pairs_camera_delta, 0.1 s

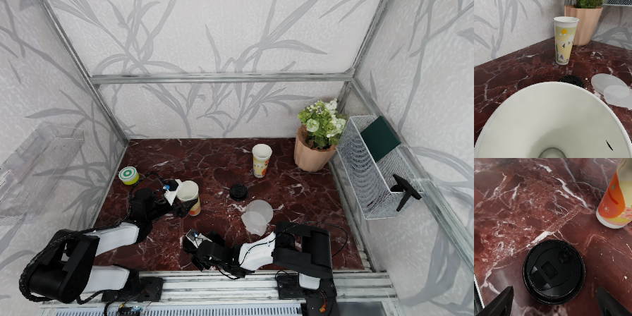R -143 337 821, -63 4 78, 57 -66 49, 84. L -192 147 858, 73 -31 60, 65 58 -49, 79. Camera 894, -1 -63 -77

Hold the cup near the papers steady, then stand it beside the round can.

R: position x=-23 y=-11 z=+8 rotation rx=+0.6 ry=-2.3 rz=+2.0 grip=+1 | L: position x=+0 y=+0 z=-1 rotation rx=+0.0 ry=+0.1 rz=+0.1 grip=-2
